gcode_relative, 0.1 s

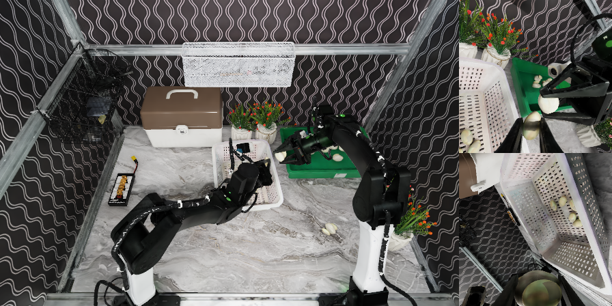R 428 -114 188, 2 81 -58, -42 -52 -74, 41. L 395 -60 195, 83 -50 -22, -30 -76 58, 19. Camera -124 56 884, 63 0 -78, 0 -100 0

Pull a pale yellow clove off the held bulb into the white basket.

T1 G91 G1 X6.7 Y-21.5 Z-4.2 A-4.7 B-4.5 C0.5 S34.5
T2 G91 G1 X8.4 Y4.5 Z-15.2 A4.3 B2.5 C0.7 S12.1
